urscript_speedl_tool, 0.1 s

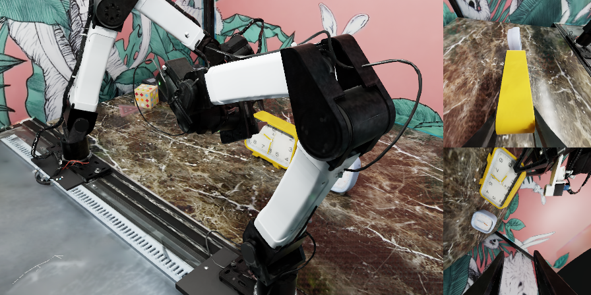R 73 372 755, 67 30 68, -19 -82 54, 44. L 89 486 950, 58 54 -61, -67 -11 -74, 41. Camera 579, 0 51 86, 100 0 0

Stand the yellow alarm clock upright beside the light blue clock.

speedl(in_tool([0.000, 0.000, 0.000, 0.00, 0.00, 0.00]), a=5) # right
rq_move(136) # right
speedl(in_tool([-0.001, 0.001, 0.004, 0.05, 0.01, 0.01]), a=5) # left
rq_move(172) # left
